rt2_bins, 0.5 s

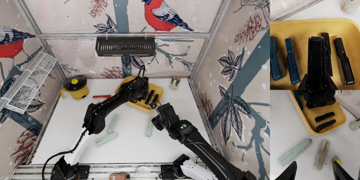R 252 -196 184, 69 15 -71, 50 -80 33, 59. L 483 -121 111, 58 -34 -74, -52 -86 -1, 26. Camera -128 -54 869, 65 -1 -76, -1 -100 0

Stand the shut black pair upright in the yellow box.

0 129 121 126 132 135 121 86 131 126 121 128 128 128 237
